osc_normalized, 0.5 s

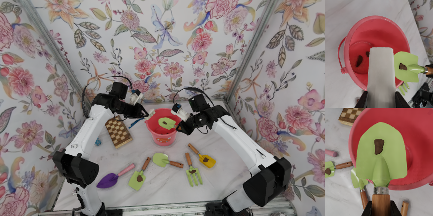R 336 -101 235, 29 53 -79, 76 -64 -15, 21. L 406 79 274, 26 -63 -73, -40 -76 51, 33. Camera -58 -13 822, 68 -1 -73, -5 -100 -3

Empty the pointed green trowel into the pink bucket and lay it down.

[0.000, 0.000, 0.000, 0.000, 0.000, 0.000, 1.00, -0.003, 0.002, 0.004, 0.000, 0.000, -0.005, 1.00]
